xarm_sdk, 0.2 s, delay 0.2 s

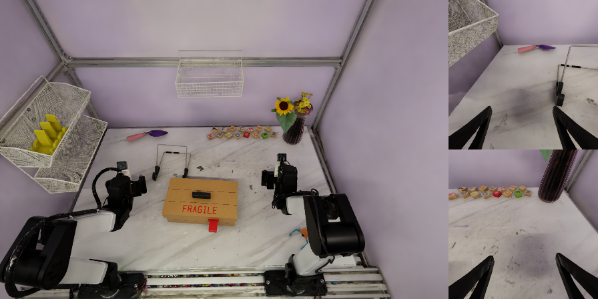R 398 -298 79, 85 -7 -52, -5 -100 4, 92. L 362 312 103, 86 26 -44, 22 -97 -14, 89. Camera -125 -61 881, 63 -2 -77, -2 -100 0
right.set_servo_cartesian([398.0, -298.1, 79.2, 175.6, -58.4, 0.7])
right.set_gripper_position(850)
left.set_servo_cartesian([361.9, 312.4, 103.3, -162.4, -62.5, -2.9])
left.set_gripper_position(820)

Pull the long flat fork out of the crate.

right.set_servo_cartesian([359.8, -236.9, 118.9, 169.3, -37.8, 27.8])
right.set_gripper_position(808)
left.set_servo_cartesian([308.4, 206.3, 130.0, -169.5, -49.6, 0.7])
left.set_gripper_position(666)
